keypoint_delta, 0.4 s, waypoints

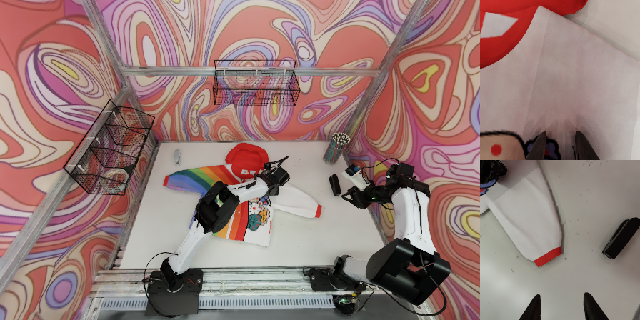R 423 680 391, -34 82 46, 82 2 57, 35. L 129 849 527, 3 83 55, 100 -2 -3, 24. Camera 878, 0 77 64, 100 0 0

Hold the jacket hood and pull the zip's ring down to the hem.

R458508507497500499505500503 L473454523508499500498500501
